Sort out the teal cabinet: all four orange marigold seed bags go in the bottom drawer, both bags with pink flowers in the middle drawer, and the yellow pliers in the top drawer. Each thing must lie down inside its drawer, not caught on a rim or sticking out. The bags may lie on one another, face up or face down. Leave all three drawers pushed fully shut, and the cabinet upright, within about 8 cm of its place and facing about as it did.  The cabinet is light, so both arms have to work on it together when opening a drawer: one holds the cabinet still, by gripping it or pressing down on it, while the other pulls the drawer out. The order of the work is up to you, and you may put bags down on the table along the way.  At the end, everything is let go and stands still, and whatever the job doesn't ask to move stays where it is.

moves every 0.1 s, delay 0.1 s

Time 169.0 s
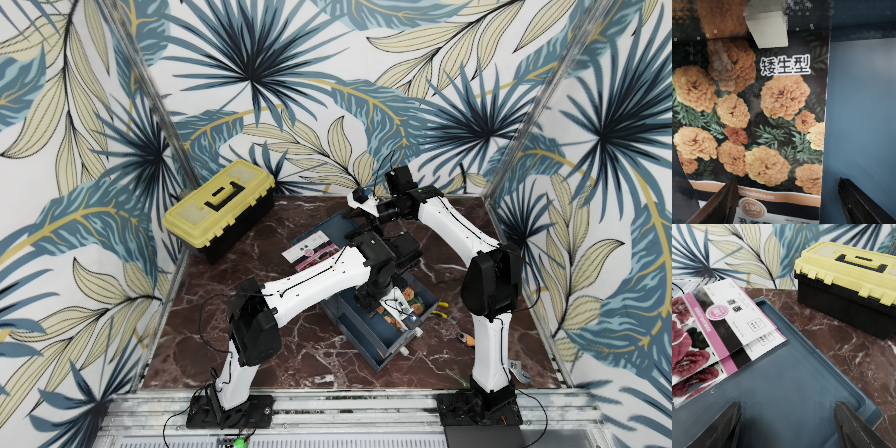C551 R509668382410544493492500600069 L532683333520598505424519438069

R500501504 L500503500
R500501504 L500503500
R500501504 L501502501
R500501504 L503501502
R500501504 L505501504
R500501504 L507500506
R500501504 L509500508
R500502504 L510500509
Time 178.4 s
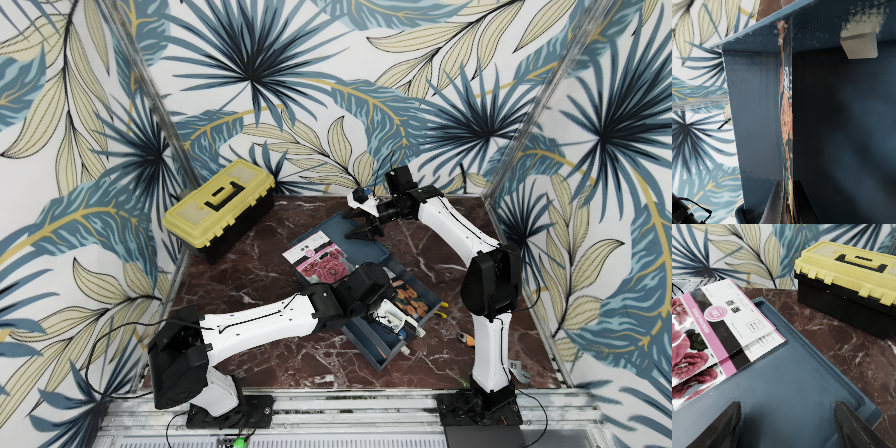C551 R509668382410544493492500600069 L539675336567560544455579459003

R500501504 L502497501
R500501504 L502497500
R500501503 L501497500
R500501504 L501497501
R500501504 L501497501
R500501503 L501497500
R500501503 L501497500
R500501504 L501497501
R500501504 L501497501
R500501503 L501498501
R499501503 L501497500
R500501503 L499495499500499498498
R500501504 L496494497498498496498
R500501504 L493491496497495494498
R500501504 L491489494495493491498
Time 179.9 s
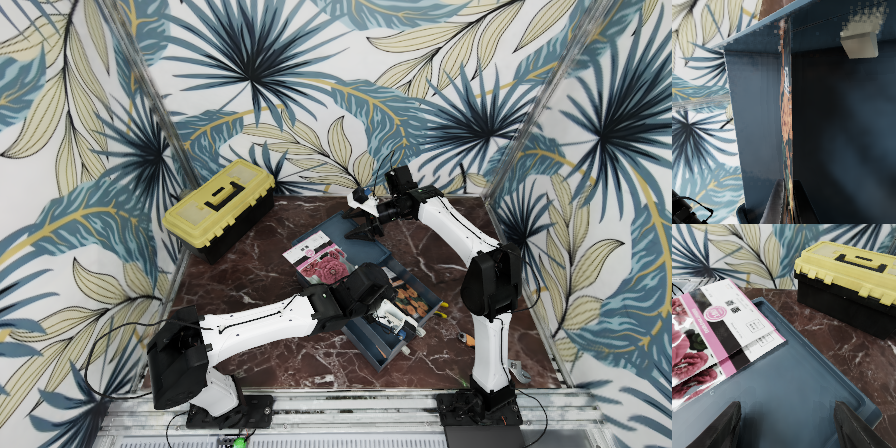C551 R509668382410544493492500600069 L539675336567559544456580460003

R500501503 L490487494492491489498
R500501503 L490486494491490488498
R500501503 L490485495491489488498
R500501504 L491485495490488487498
R500502503 L491484494490488486498
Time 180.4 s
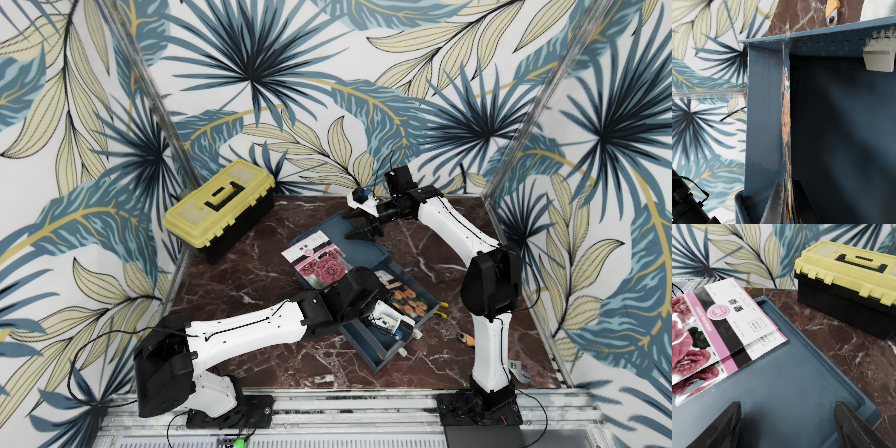C551 R509668382410544493492500600069 L536672334570555545467581452003

R499501503 L491484495490488486498
R500501503 L491483494491488486498
R500501504 L490482495492489486498
R500501504 L489481492493491488498
R500501503 L488495488492493495498
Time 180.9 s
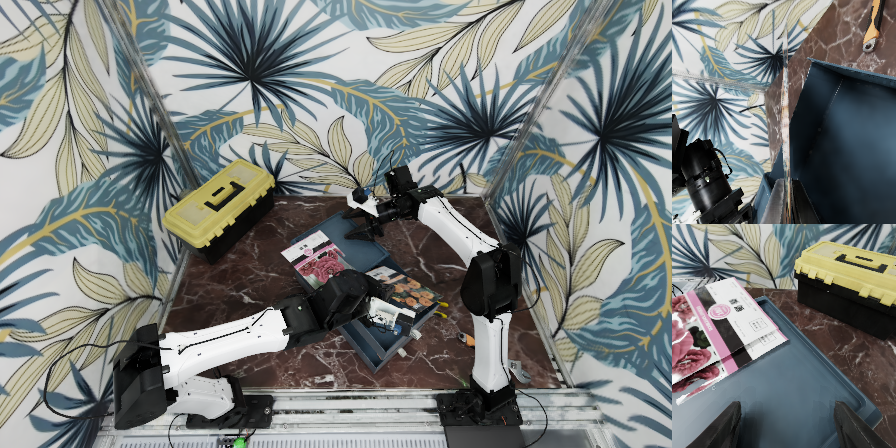C551 R509668382410544493492500600069 L535659331577539551491585448003

R500501503 L491507486495495500498
R500501504 L493512486498496503498
R500501503 L492512488502497505498
R500501503 L491510488506498507498
R502487500505501501500 L479509490511499510498
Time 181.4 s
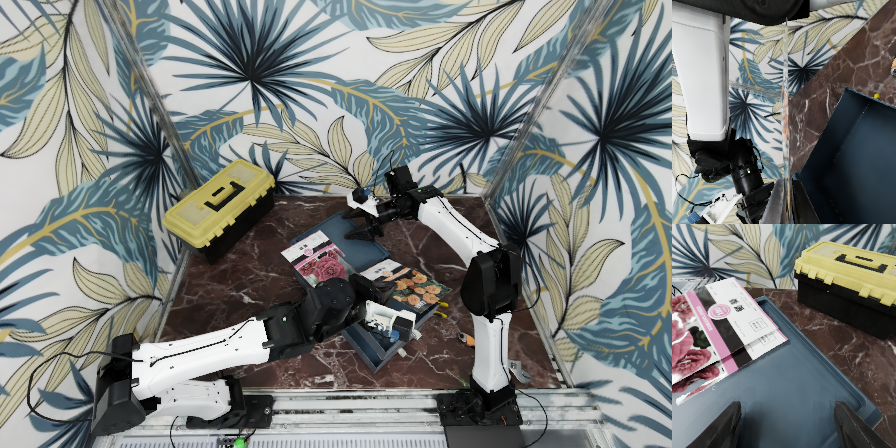C551 R509668382410544493492500600069 L533646326580525554503589455003

R504472496508501502500 L468510492514499513498
R504471496508501502500 L472517497510499514498
R506462492508502503500 L470526503505498515498
R506453488509502505500 L468539509501499517498
R508444485509503506500 L462548512498499518498
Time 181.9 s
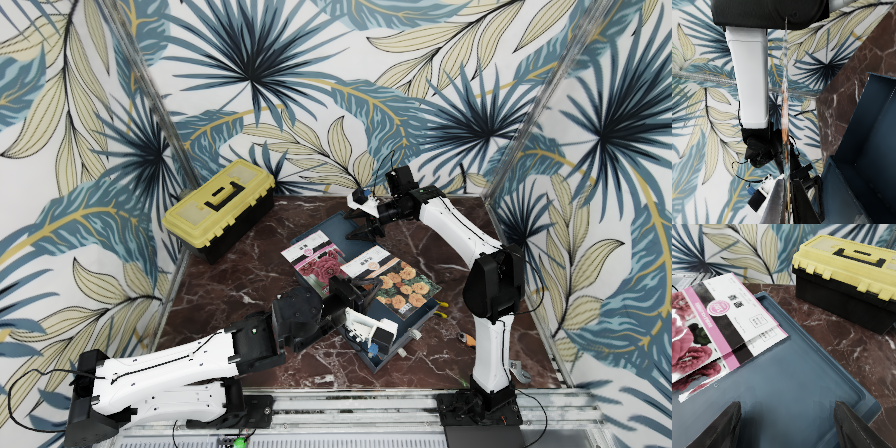C551 R510668381412548496495500600069 L522637323580512558504597475003

R505444488510501507500 L472547508496500517498
R506444487508503508486 L474546504494502516498
R507445485506506508486 L474549505493503517498
R508444484505507508492 L472553507491503518498
R510444483504510509489 L469551507491503517498
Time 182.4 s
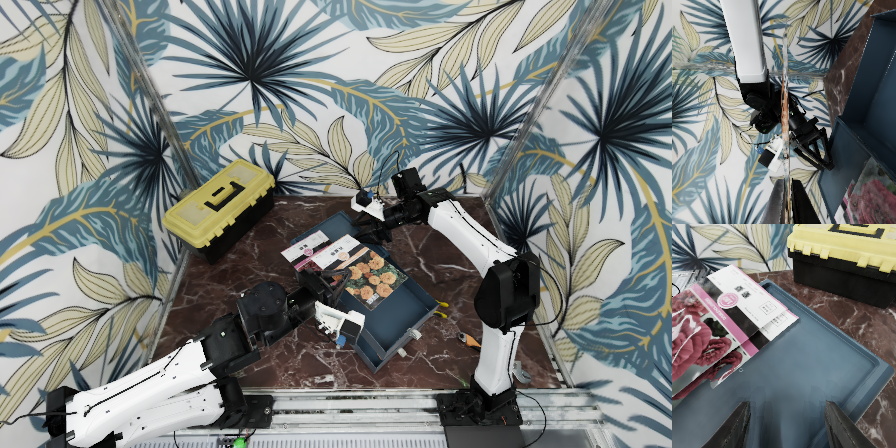C551 R515667376416555499506509599056 L507637329576510564501599484003

R510445483503513509490 L470551505490505516498
R506445488506509511495 L481553502488505515498
R506445490506510511491 L483552500487506514498
R506446490505512511491 L483550499486507513498
R509447484503515510487 L475552504485505514498
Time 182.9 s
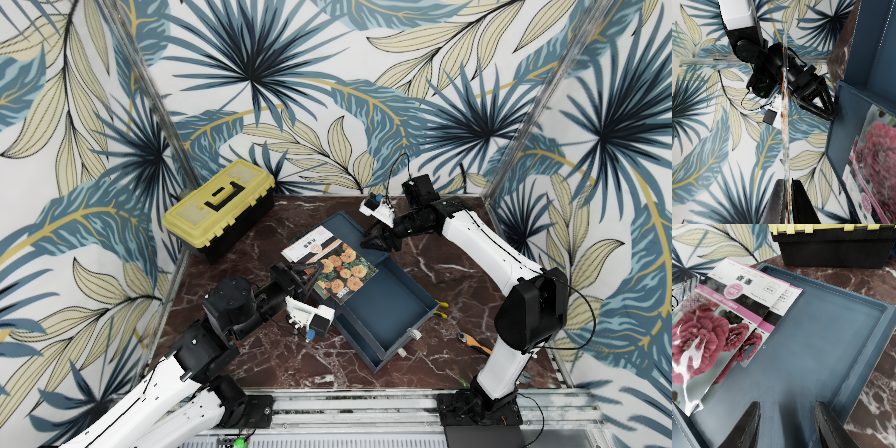C551 R521667369421561506525523594039 L493638333575508566495600493003

R511445482502517510491 L473551504485505512498
R510446482502517511489 L477550500485507511498
R510447483502518511493 L479549499484508509498
R509448482502518511491 L491547495482509507498
R507449481502517512494 L501544492481509504498
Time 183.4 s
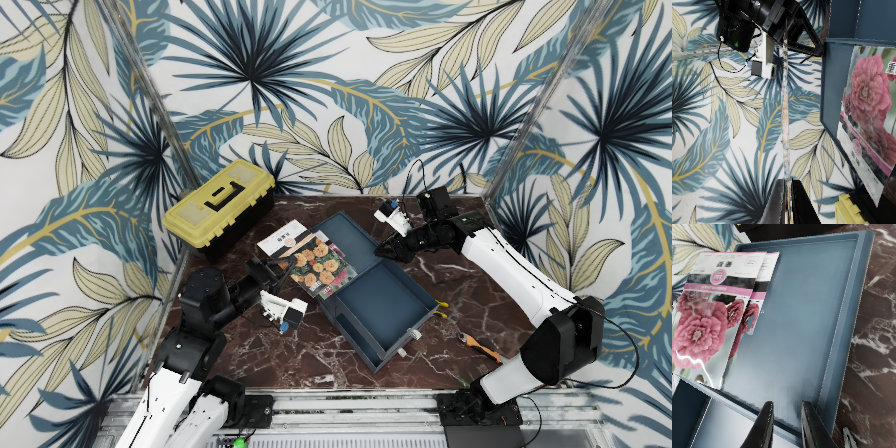C551 R530666360429568517553536577021 L479640338570512570485599498003

R506450479502517512492 L508542491479508502498
R505451478502517512495 L506541494479505501498
R505452479502518512495 L504541496478503501498
R505454479502518513500 L503541497478502501498
R505456479501518513500 L502538498480501501498
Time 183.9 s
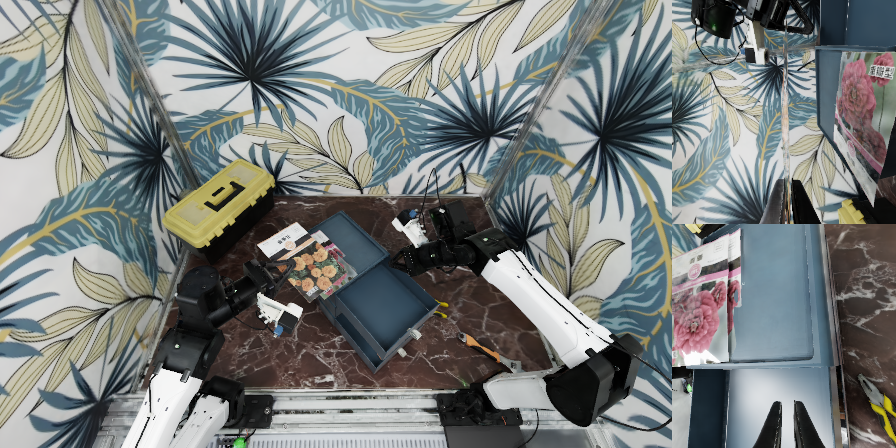C551 R538665350438574525574544551011 L480643336574514565483598498003

R505458478501518513500 L501530498483500501498
R505458478501519514500 L500521497488500500498
R505460477502519514500 L500512497492500500498
R505460477502520515500 L500507497495500500498
R505461477503520516500 L499503498
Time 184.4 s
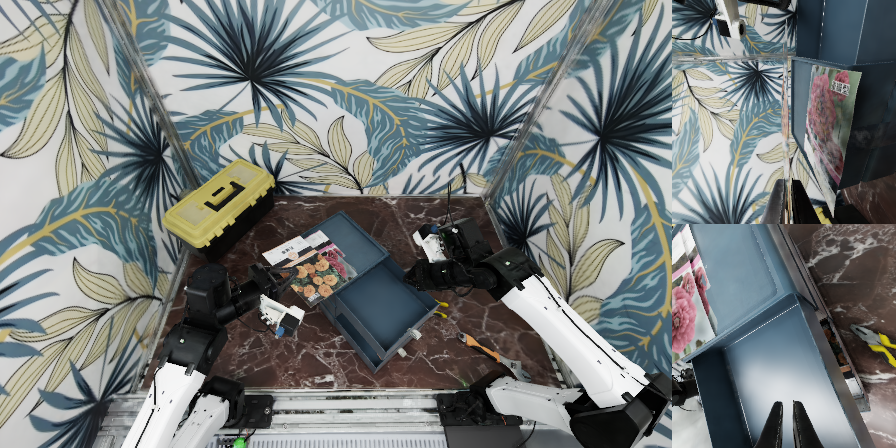C551 R546666339449580531586547520010 L480651336575524562482597484003

R506463476504521518500
R507465475504522519500
R508465474504522520500 L500497500
R508465474504522521500 L500496500
R507466476504520522495 L500496501
